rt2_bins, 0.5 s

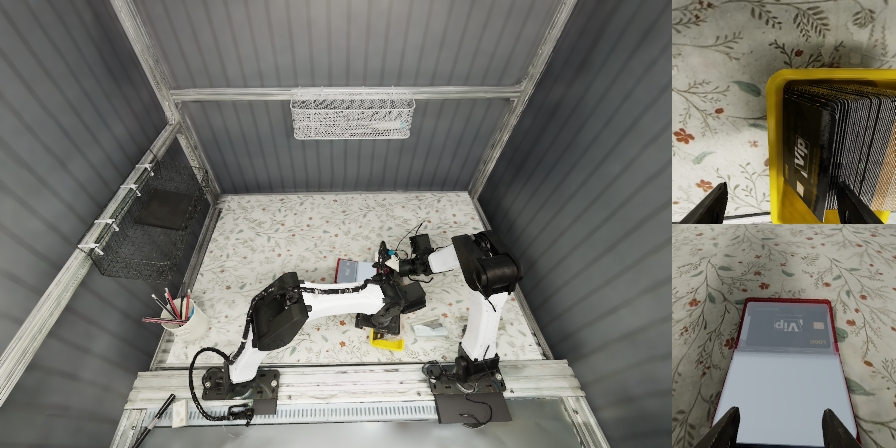R 333 -98 24, 12 88 -47, 99 -14 0, 52. L 139 -73 65, 12 0 -99, -20 -98 -2, 74. Camera -148 42 876, 64 -1 -77, -2 -100 -1

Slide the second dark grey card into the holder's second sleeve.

0 128 128 128 128 128 128 116 128 128 128 128 128 128 59
